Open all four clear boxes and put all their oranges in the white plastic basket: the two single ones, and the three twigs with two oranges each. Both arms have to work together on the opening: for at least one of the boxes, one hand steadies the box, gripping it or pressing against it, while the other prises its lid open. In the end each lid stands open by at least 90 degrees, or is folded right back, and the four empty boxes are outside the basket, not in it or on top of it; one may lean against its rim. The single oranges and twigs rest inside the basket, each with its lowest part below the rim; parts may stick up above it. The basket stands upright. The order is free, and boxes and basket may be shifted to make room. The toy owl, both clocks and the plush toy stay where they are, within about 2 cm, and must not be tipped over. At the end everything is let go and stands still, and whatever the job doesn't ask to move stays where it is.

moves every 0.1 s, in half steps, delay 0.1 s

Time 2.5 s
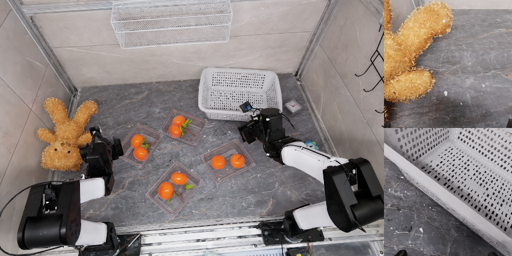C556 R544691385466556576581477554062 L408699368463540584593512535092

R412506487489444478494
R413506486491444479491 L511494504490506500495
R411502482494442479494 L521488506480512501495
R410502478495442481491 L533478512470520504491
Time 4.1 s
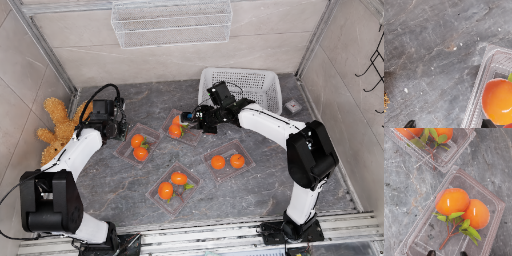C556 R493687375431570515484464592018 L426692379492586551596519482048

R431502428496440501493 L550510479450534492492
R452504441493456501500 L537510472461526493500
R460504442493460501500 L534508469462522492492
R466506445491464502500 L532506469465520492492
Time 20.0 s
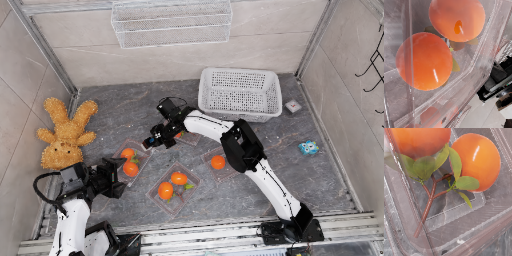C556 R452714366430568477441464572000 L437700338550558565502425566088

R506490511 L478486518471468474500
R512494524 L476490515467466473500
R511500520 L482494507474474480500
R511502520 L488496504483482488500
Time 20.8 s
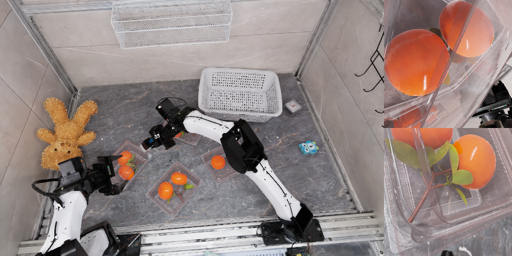C556 R453713366430567477441464573000 L435699340548561563481438576088

L493492504
L494496502
hold
hold
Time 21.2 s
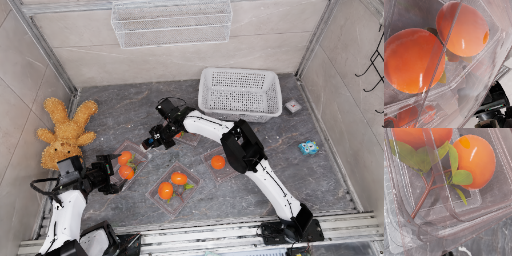C556 R453712366430567477442464573000 L434698340547562563480438576088

hold
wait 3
R509502514 L489498496501510507500
R516502526 L478496489500520513500
R512500521 L476478486505530519500
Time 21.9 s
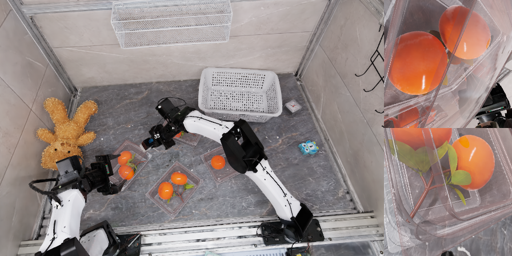C556 R453712366430567477442464573000 L432698340546563562480439577088

R510502518 L486462483509542524500
R501478502497506497514 L499440486514548527500
R493454485496514495505 L505430491517548527500
R485436481492528491505 L502430496518548529500
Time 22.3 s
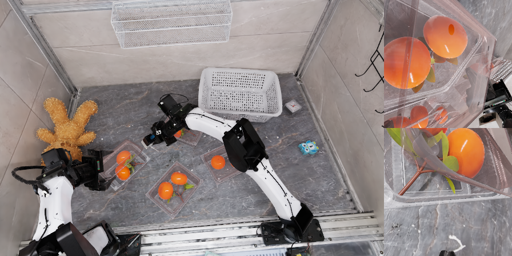C556 R454710370429567480444464575007 L426689341546567558504434575088

R478424476490538488500 L496438501517546530500
R470448473487544485509 L485450507514544530500
R473482476482548481507 L478460511514542530500
R477512485479552478510 L472474510513538528500
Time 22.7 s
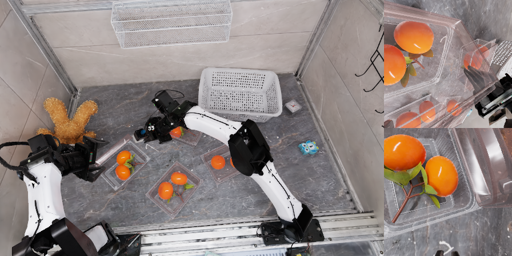C556 R450698365429569490457468584011 L422678345547569555528429565088

R481520495479554478507 L472484510512536527500
R480512498480556482510 L470494511508530522500
R477506498483556485507 L467498517504524517500
R476506496484558490510 L462504520500516513500
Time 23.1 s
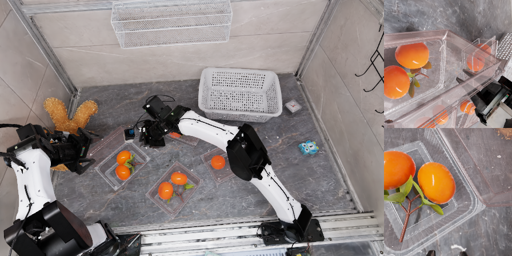C556 R447698364433575499474478594022 L417675348546571553542430558088

R477506493485558491507 L461508522499512508500
R475504495488558495510 L461516522498508507500
R475500497490558498507 L462520523497506505500
R474496500491558502510 L476516515498506504500
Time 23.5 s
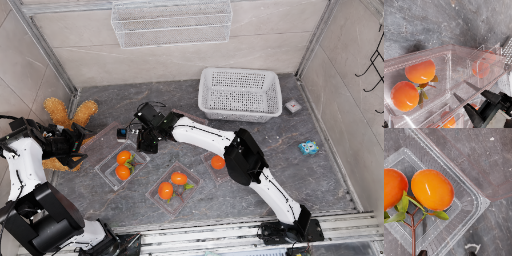C556 R444700360440579511502488599036 L409677353545574550547433557088

R473492502491560505507 L489508506500506503500
R473492502494560508510 L501486486501504502492
R471492503496558511507 L507468471501504502492
R477498503498544510500 L508468472
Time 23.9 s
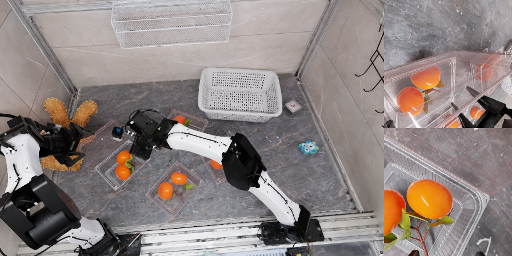C556 R441699358443580521525492597047 L407677353545575549548434557083

R477500503497544513507 L513470474503506503478
R478502502497548513507 L517474476501506502478
R477506498497552515510 L514480479501504502467
R477508491495554517507 L510482481501504502478
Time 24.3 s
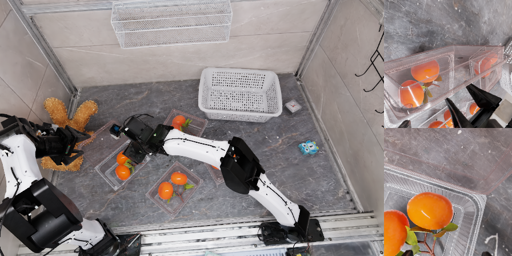C556 R439698357445577530545497589057 L407674351544575549549434557054

R478512489495554519510 L510486484503504503467
R482512494495554519507 L508488488504504502478
R488514502499542514500 L508490491504504502489
R490510503500540516507 L506490492504504502484
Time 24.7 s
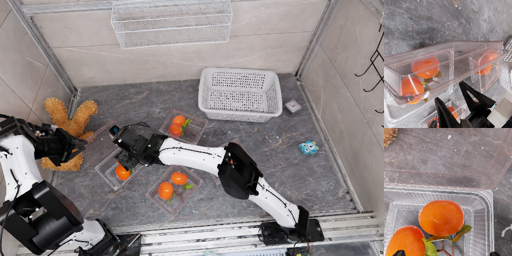C556 R436698353447575540564504577068 L407672349544575549549434557017

R490512503501538514506 L509490492503504500484
R490516498501538514500 L508490494
R489514493501536517505 L507492496
R488516492501538517505 L506494498
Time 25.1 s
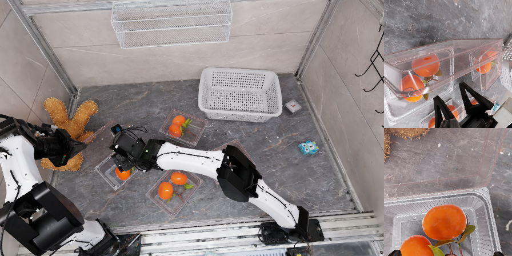C556 R434696352448571548576512564076 L408672348545575549550434556000

R493516498502528512500 L503496500
R494512505505520509500
R495514509504514505500
R498516510506510501500
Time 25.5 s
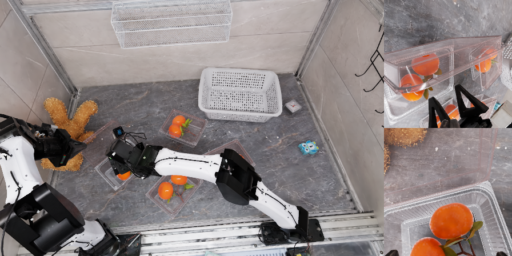C556 R433696351449569552581516557078 L408671348544575549550434556000

R496518508506508501500
R498518507506506498500
R497518505504504499500
R497522500
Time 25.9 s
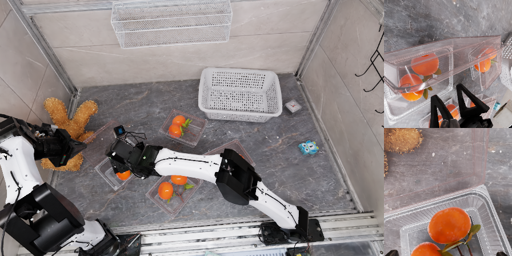C556 R433695352450567555582517554078 L408671348545575549550434556000

R496522498
R497522497
R502516499
R502504499
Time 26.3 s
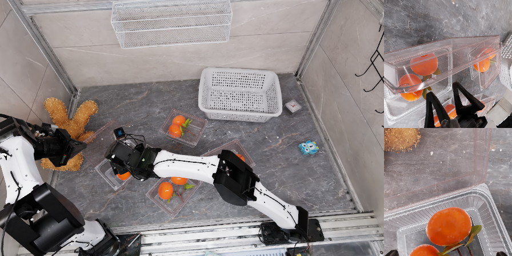C556 R433698352451567556583515554078 L408671348545575549550433555000

hold
hold
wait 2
R501496502
R500494500
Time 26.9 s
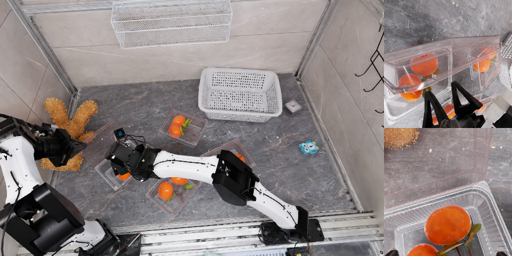C556 R433699352452568555583515554078 L408671348545574549550433555000

R500494500
R498494501
R498494501
R495484491494490499500
R493474482490480498500
R492470468483468498495
R490462459480458498495
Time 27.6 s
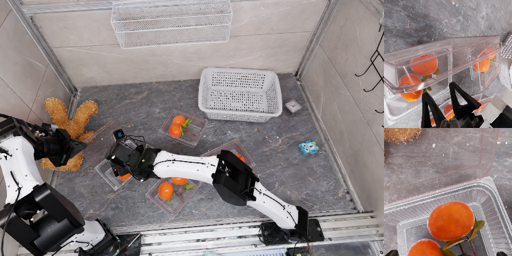C556 R432700349449570550580516558077 L408671348545574549550433555000

R491474451477452501492
R492478449476450502495
R479488468481460505500
R468504480485468504500
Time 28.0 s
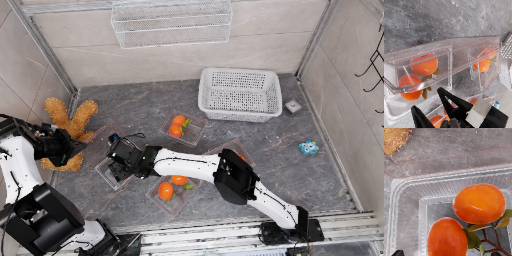C556 R431701343443575532568522570070 L408671348545574549550433555000

R465516492491478502500
R466536499496486501500
R486562501495490494500
R495570504496494493500
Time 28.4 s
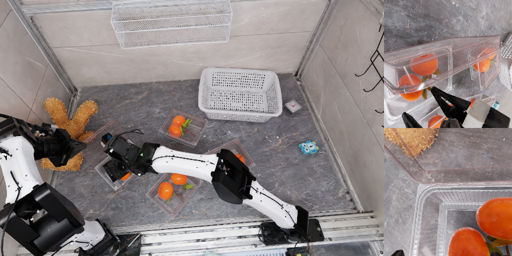C556 R425702341438575524560527575070 L408671348545575549550433555000

R495558504497494497500
R495548507
R498548507
R498552507
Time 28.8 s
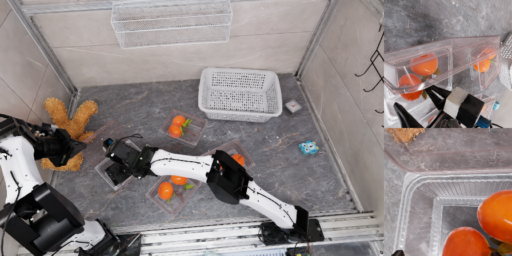C556 R425708341438575523560527576070 L408671348545575549550433555000

R499550506
R499544506
R501540504
R501536504
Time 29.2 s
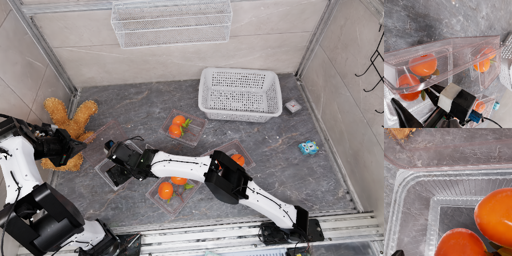C556 R425711341437575523560527576070 L408671348545575549550433555000

R501532504497498497495
R504532505496498495495
R504532505496498495492
R504532505496498495492
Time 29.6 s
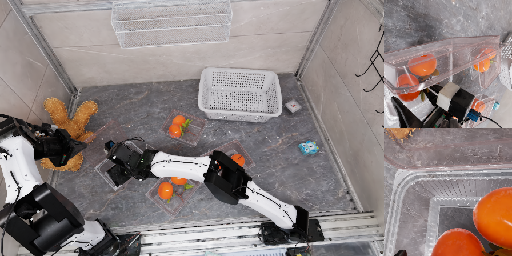C556 R424712341437574523559527576063 L408671348545575549550433555000

R504530505496498495492
R504526505497498497492
R504524499498498494492
R505522496498498494492
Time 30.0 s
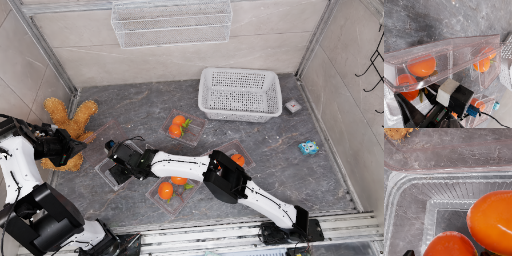C556 R424713343437574523559527576051 L408671348545575549550433555000

R505518493498498494492
R508516494498498494492
R508514494496500495492
R508512494496500495492
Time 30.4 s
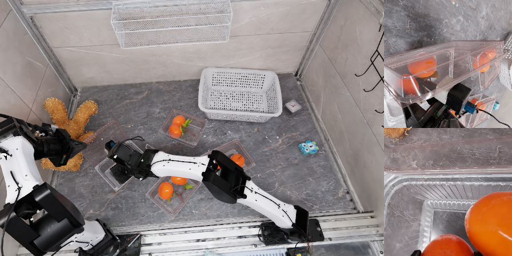C556 R424714343437574522559527576042 L408671348545575549550433555000

R506510495497500497492
R506510495499500496495
R506510495499500496495
R503502500499500496506
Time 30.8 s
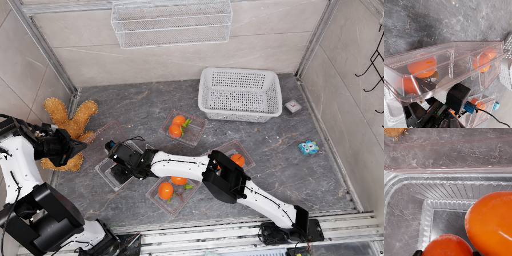C556 R424714342437574522559527576040 L408671348545575549550433555000

R502496506
R496474508
R492454509
R495426509
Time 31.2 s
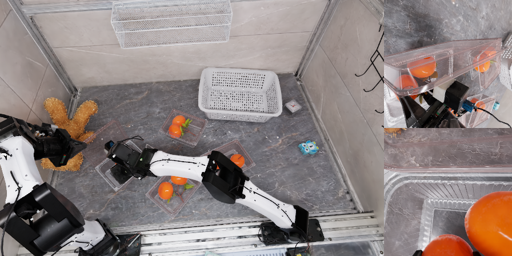C556 R424714342439577521559526576040 L408671348545575549550433555000

R498396510502502506500
R499378511505502509500
R496370514507502515500
R491386515508502516500
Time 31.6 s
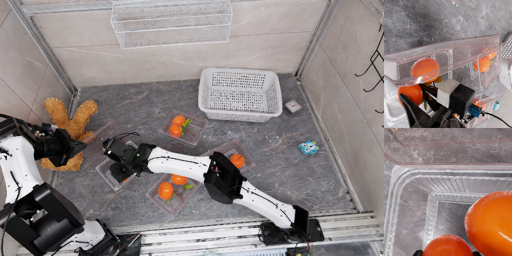C556 R426708341444581518560525576040 L408671348545575549550433555000

R490408516508502516500
R485410517510502518500
R480408519512502521500
R478410521512502521500
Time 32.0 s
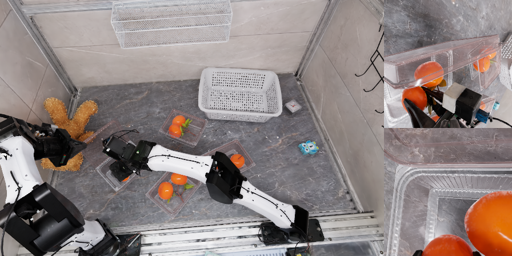C556 R427707340446583516561525575040 L408671348545575549550433555000

R478414521512504521500
R480420519512502521500
R486436514508502516500
R490446510509502514500
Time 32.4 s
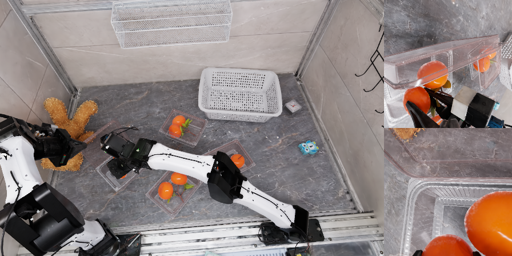C556 R425702342442579518560526576040 L408671348545575549550433555000

R494458508506502511500
R495474504505500506500
R498496501
R502516499
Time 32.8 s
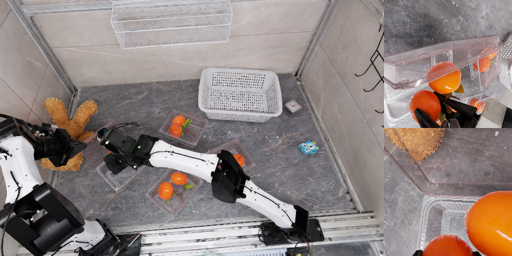C556 R424694343437575521559528576040 L408671348545575549550433555000

R503520497
R503520497
R503520497
R503518497
R503516497
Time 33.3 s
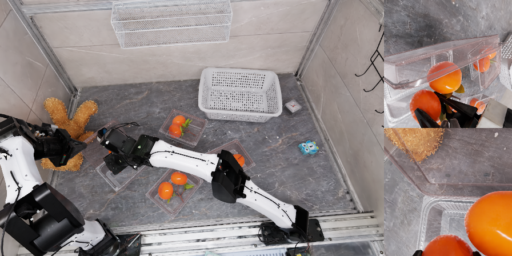C556 R424695343437575521558527576040 L408671348545575549550433555000

R502514499
R502512499
R499506498
R500506500
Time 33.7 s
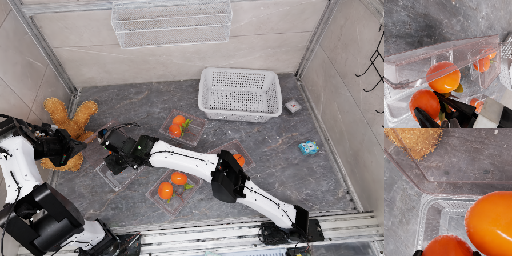C556 R424696343438575521559527576040 L408671348545575549550433555000

R510478512498504501500
R520446525501508504500
R534406539502512509500
R545364551504516515500
R534364539505512516500
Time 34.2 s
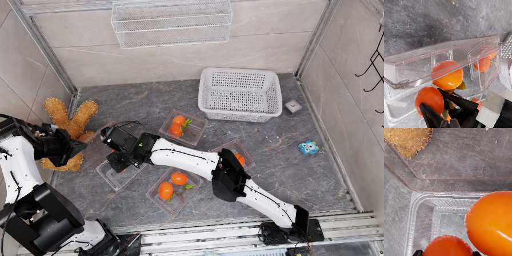C556 R427695346441577522561526575040 L408671348545575549550433555000

R540340540506514521500
R547338539506514521500
R567350554505520516500
R581356568505526516500
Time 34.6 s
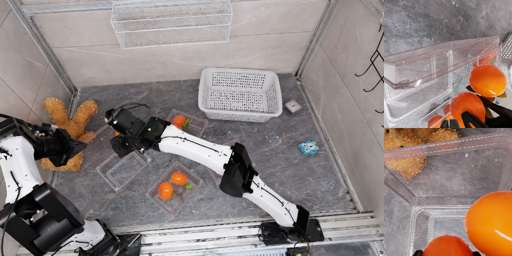C556 R434676354437572529564528571040 L408671348545575549550433555000

R583380577504528515500
R579402572503528513500
R572426563502524509500
R548454536499516506500
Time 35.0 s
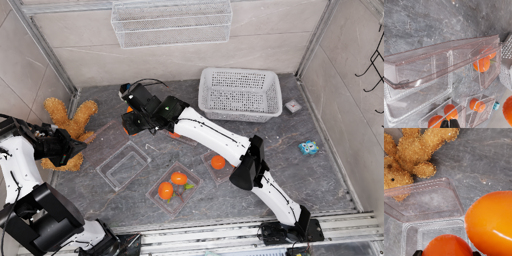C556 R446662368438568539572530563040 L408671348545575549550433555000

R548464536498516504500
R553462542499520506500
R564456553499524506500
R555452545501520507500
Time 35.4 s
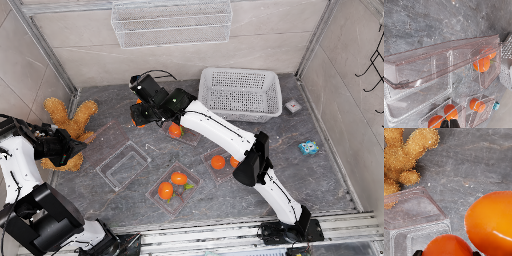C556 R451663374441569542576529558040 L408671348545575549550433555000

R558450546502520509500
R561448546503520510500
R569448552503524510500
R550446542506520511500
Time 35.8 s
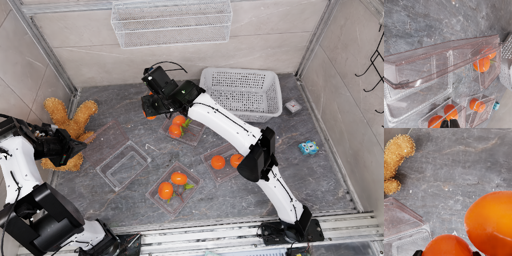C556 R460662382447571547582529549040 L408671348545575549550433555000

R552450548506520511500
R555456548506522511500
R564456553506524511500
R551454541506520511500
